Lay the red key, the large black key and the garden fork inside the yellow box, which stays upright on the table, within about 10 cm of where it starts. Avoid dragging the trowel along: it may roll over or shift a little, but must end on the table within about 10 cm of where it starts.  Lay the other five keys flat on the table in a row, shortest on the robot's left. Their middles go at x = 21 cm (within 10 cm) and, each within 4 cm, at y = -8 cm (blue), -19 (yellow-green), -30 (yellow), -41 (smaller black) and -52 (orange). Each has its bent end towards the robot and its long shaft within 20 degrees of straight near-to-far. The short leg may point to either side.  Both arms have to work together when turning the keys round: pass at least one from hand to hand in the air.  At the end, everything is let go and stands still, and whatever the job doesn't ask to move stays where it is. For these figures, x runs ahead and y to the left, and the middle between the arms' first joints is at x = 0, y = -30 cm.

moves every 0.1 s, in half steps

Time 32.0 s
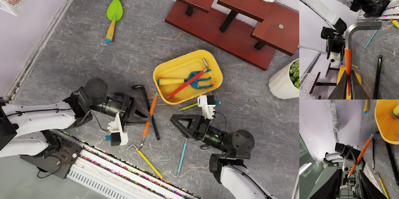C578 R518650267409500542499600497044 L503657265593517467473592471011

R501494497 L526422476575532429490
R499496498 L517430485554522445490
L507436492536514459490
L506448495526510470490
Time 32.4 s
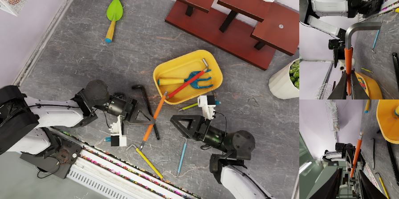C578 R518649266409500542499600498044 L505654263592507461490599493011

L506458495518508478490
L505460497516506481490
L505462497514506482490
L505462497514506482490
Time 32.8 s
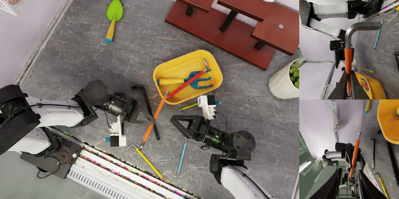C578 R518649266409500542500600500044 L505652263591505460493600496011

L505466497510504484490
L504476498508504489490
L501486497504502494490
L500494500
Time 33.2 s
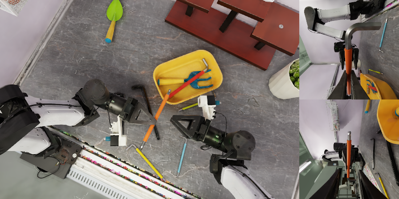C578 R518649266409500542500600499044 L506649263591501458499600500011

hold
hold
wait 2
R489500505
R477498511500502500500
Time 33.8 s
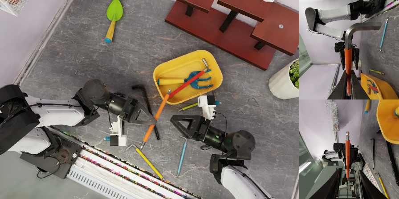C578 R518649266409500542500600499044 L506648263591501458500600501011

R462498523
R449498529500506500500
R449496538501508502500
R454500542499510503500
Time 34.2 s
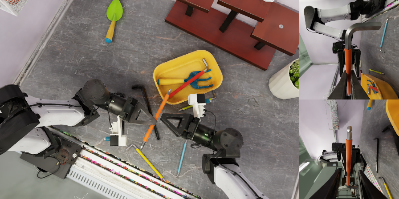C578 R510649268409500541500600499044 L506648263591501458499600501011

R473502537498510501500
R487500528498508501500
R500498522501506502500
R499498516
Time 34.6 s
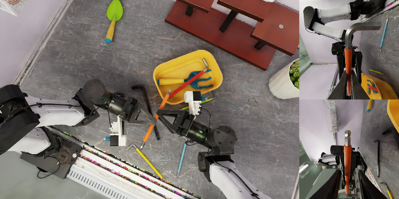C578 R507649271410501544500600499044 L506648263591501458499600500011

R498498514499502503460
R497498512501502502460
R496498511501502502478
R497500508500502500490
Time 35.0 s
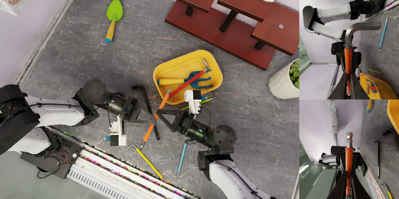C578 R507649271410500544500600499011 L506649263591501458499600500011

R498500505500502500490
R498500505500502500490
R498500505
R498500505
R500500504 L500498496
L500498496
L500498496
L500498496
L500498496
L500498496
L500498496502500499522
L500498496502500499522
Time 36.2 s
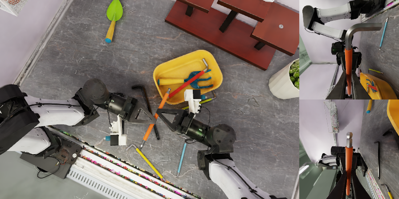C578 R507649272411500545499600498011 L506648263591501459499600500023

L500500496502502499517
L500506500
R500496496 L501510502
R500496496 L501510502
R500496496 L490510507
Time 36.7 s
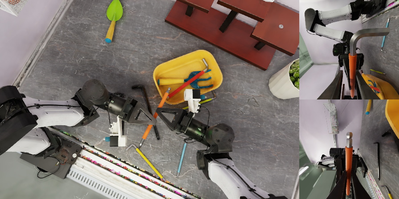C578 R507650273411500546499600498011 L506647262591500458500600501031

R500496496 L479510512
R502496495 L458510518
R503498496 L439508525
R519506489496510491490 L449506513495500504506
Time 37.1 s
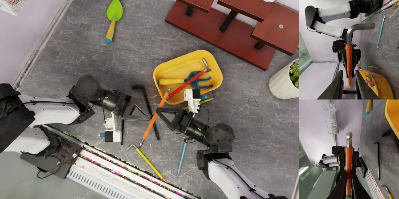C578 R507650273411501546500600498011 L500649267592501461499600500033

R533514480490520485490 L470504497495502507506
R562528463481536465490 L488516484483494526500
R587546458469550448490 L495532485473486546500
R605570454456552430490 L498548483471476569500
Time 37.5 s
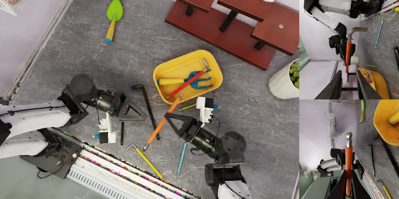C578 R515646268421514560514599496011 L498647265593507463491600497037

R610600447441548418490 L500572487470470590500
R615626438424534406490 L501588493479468608500
R620626427415524397490 L492604493487470621500
R625622413410506390490 L480612492501476632500
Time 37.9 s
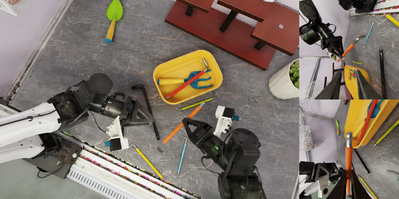C578 R531654264449557564548581467011 L503651264587541473455588488037

R625620400405490390490 L467612487513482638500
R621636391398472398490 L453616489527492640500
R619642383393460407490 L438612490536502640500
R600628394407458427490 L431596495545512631500
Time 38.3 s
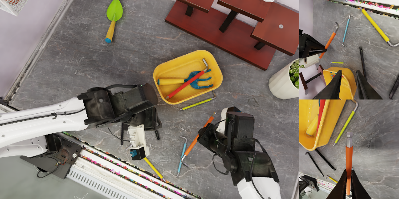C578 R548672255482595526581529449011 L506663260548586482412548497037

R582608412425460445490 L428574499548520623500
R552580437453472467490 L426552502540518596500
R534560459473482480490 L427536509530514572500
R519542471486492489490 L429520510518508547500
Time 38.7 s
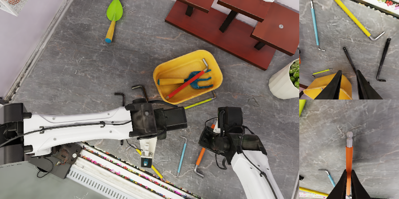C578 R554684250496600505590505457011 L503670259509600498401509512037

R511540472488496493490 L446508508508504531500
R509532472487500495490 L464502504503502521500
R507526472488500497490 L474502501501502515500
R505518473488500497518 L479502499500502513500
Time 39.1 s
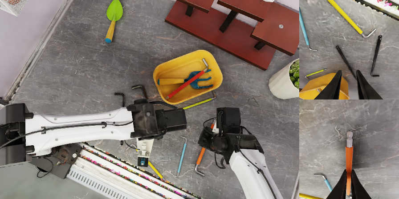C578 R555686250498600505591504459012 L499670260503600502401503512037

R505518469486502498518 L479504499499502512500
R505516469486502498514 L484504499498500510500
R505516469486502498500 L488502499499500507500
R503516470486502498500 L493502499
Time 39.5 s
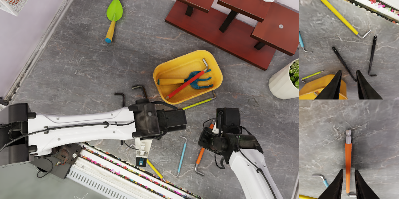C578 R555687249498600504591503459028 L497671260498600501401498513037

R503512474488502499500
R502506481493500499500
R501500488
R500498496
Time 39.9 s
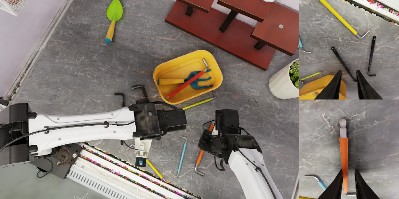C578 R556689246499600499591501458028 L497671260498600501401497513037

hold
hold
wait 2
R499456503 L515502490499502498500
R499416503 L529506482499504498500
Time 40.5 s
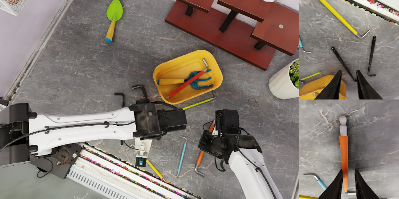C578 R556687245499600498591500458028 L497671260498600501401498513037

R509398518503488501513 L568510461499508498500
R516402534504474500513 L597514438499512498500
R536438552498440501507 L620516422499514498500
R550464567494412501500 L618520417498514501500
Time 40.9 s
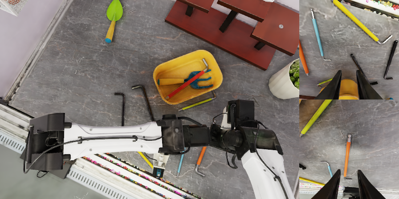C578 R560672253499600501596501472040 L515674251500600501403500523037

R557484581494394501500 L606520425497512504500
R555488587496386500500 L593520431498510505500
R537488564498406501500 L556524451499506507500
R521490543501430502500 L525528468498502510500
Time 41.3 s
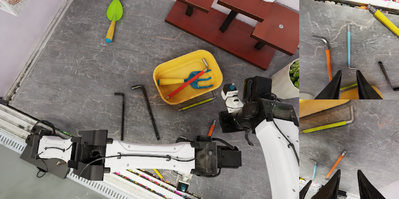C578 R569671265500600499599500517040 L533677240503600501405502530037

R506496517499458503500 L493522486499498512500
R500498509499476503500 L490512494497498508500
R500500509499486503500 L493504495498496505500
R499500512501492502500 L496502495
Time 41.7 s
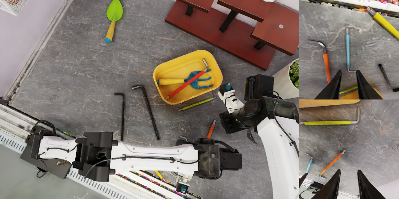C578 R569670265500600498595501530040 L532679240499600502405499530037

R500500513 L496502497
R500500513 L496506495
R499500512 L497506495
R499500507 L498506496
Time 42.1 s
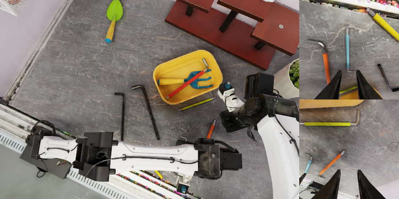C578 R569670267500600498595500532040 L532679240498600502404498529037

R497500504 L498504496
hold
hold
hold
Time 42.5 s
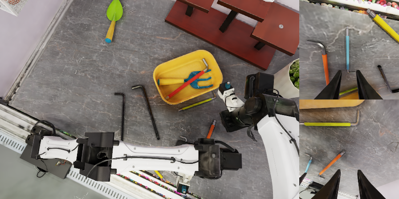C578 R569670267500600498595501532040 L532680239498600501404498529037

hold
L500510500
L500520500
L500532500
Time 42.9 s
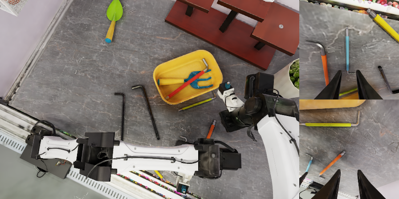C578 R569670267499600498595501532040 L531681239497600501404497529037

L502538499
L504538498
L506538499
L506538499
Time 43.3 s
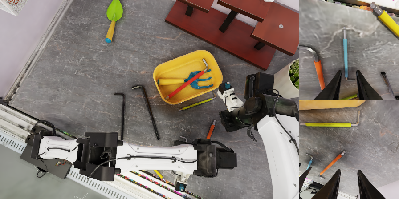C578 R569670267499600498595501532040 L531686239497600501404497529037

L506534499
L504528500
L503522501
L503514501
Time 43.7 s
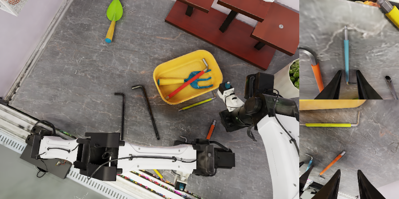C578 R569670267499600499595501532040 L531688239498600501404498529037

L501512502
L500512500
L500512500
L498512501
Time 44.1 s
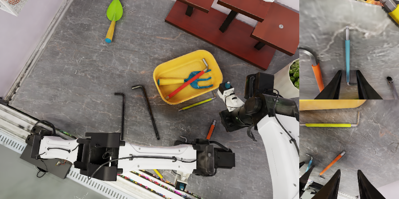C578 R569670267499600499595501532040 L532689239498600501404498529037

L498510501
L498504501
L498504501
L498504501
L498504501500502500463
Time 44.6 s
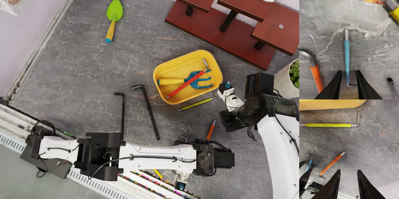C578 R569670267499600499595501532040 L532689239498600501404498529037

L498504501500502500463
L492504502501502502485
L492504502501500502494
L492504502501500502494
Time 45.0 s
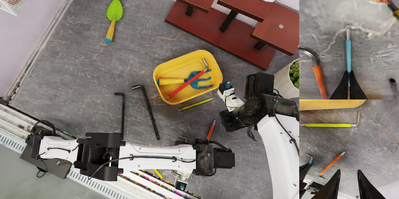C578 R569670267499600499595501532040 L533689239500600500404500529006

L490504503502500504494
L488466503
L488426503502498504494
L467414518501472502494
L452408530501448497494
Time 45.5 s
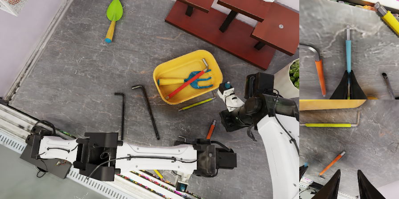C578 R569670267499600499595501532040 L530685239497600501403497524006

L415430550501412497494
L402436565502386495494
R484476503502500499500 L404446577503366488494
R467452509505500497500 L414452579507358481494
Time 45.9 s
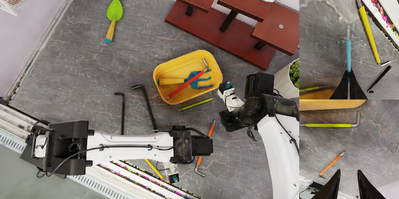C578 R569670267499600499595501531040 L509681248490599500404490472006

R425450518516502497500 L417460573508354480494
R386456526524502495500 L419464572509354482494
R358468528531504496500 L420466574509352482494
R355480534534508497500 L416468576510352484494
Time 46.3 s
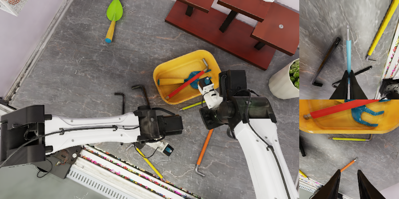C578 R549665271500600509593497536040 L491680258491600499446494416006

R358488542538512502500 L412470575510352484494
R361490549540516505500 L412472575511354486494
R361486551542516513500 L408474577511354486494
R359482557544516517500 L408476577510356489494
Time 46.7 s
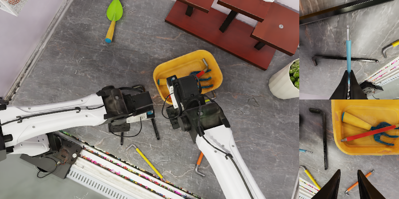C578 R524665275496597523593495536040 L472678269492600497517499401006

R363490557541516520500 L405480574511356490494
R365498556537514522500 L402486574509358491494
R399524548527514520500 L416506565510376493494
R431540542523512516500 L431522555510396493494
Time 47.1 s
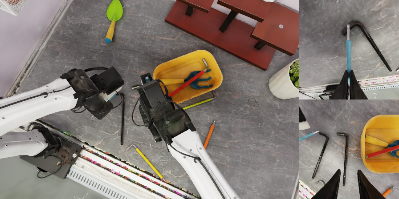C578 R503667280487592536594500534040 L455680279494600495577501436006

R467564533519512511500 L465536539510434493494
R486584527514510506500 L490540529512462492494
R495560522511508504500 L510532526514482491494
R496526524512506503500 L514528524512490492494
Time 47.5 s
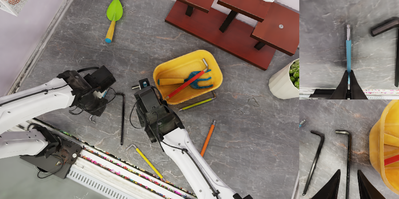C578 R502679280486592537595502531040 L451687280495600494588502453006

R492494526515504504500 L514512524512494492494
R495486522512504503500 L510502522510496493494
R499490516509504500500 L506498517509496496518
R502492513509504500500 L502496514507496497518
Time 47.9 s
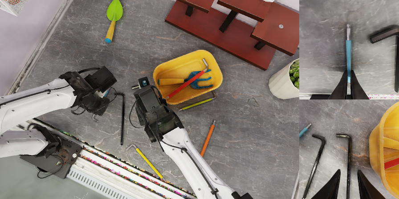C578 R501679282485590540595502531040 L452689282497600496589501454016

R501494511506504499500 L502496513506496499514
R502496508 L502494513506496499500
R504498503 L502494513506498499500
L503494510
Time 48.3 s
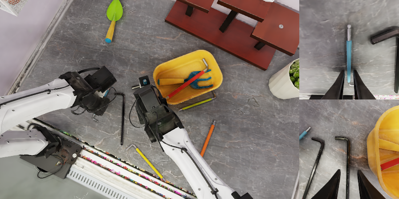C578 R501678284486589543596501529040 L452689282498600497589501455023

L501458511504500498516
L502422508504504498516
L498412510504528498508
L493424503502554499500
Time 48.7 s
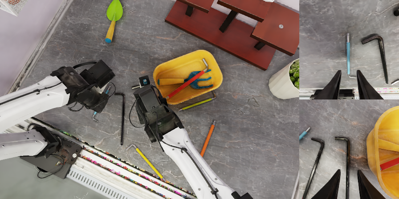C578 R501678284486589543596501529040 L454680285501600501587499451038

L474456492498590505500
L468472489497618508500
L471474494498638505500
L475474499501648502500
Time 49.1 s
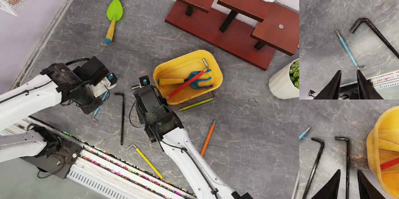C578 R501678284486589543596501529040 L450676284499600498553499415038

L478474500501654502500
L479474501500658500500
L480474501500658500500
L481472502500658500500
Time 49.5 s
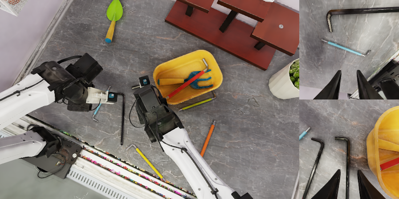C578 R501678284486589543596501529040 L446674284498600499484499401038

L483472502501652497500
L486472502501644497500
L489476501499612498500
L495480498499582498500
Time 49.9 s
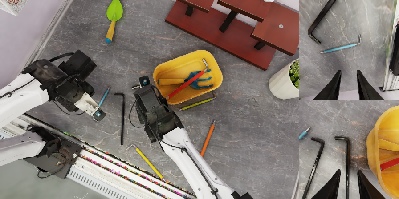C578 R501678284486589543596501529040 L443672285498600500431499428038

L498484496499552498500
L500486496499530498500
L503486496499518498500
L503488496499512498500
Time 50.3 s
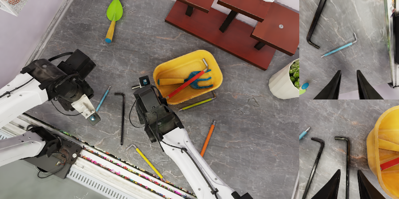C578 R501678284486589543596501529040 L443672285498600500421498439038

L503488496499508498500
L503488496499506498500
L503488496
L503492496
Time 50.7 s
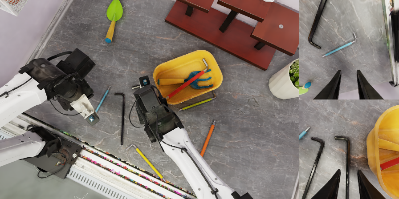C578 R501679284486589543596501529040 L443670286498600500419499441038

L502496495
L503500496
hold
hold
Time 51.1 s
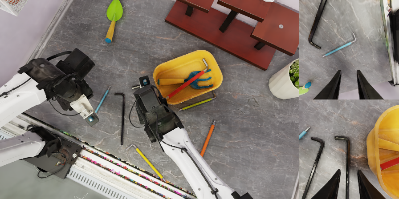C578 R501679284486589543596501529040 L443670285498600500419498441038

hold
hold
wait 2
R496510500
R496522500
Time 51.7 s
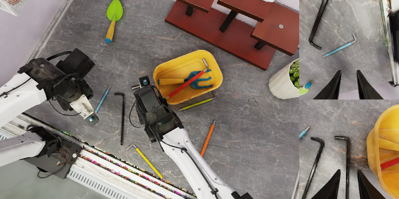C578 R501679283487590542596501529040 L443670285499600499419499441038

R494532501503502501500
R491538504
R490540507
R489542510
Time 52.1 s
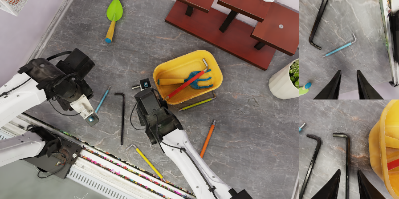C578 R502682283486589543596501529040 L443670285499600499419499441038

R491542509
R491540509
R493532508
R493528508
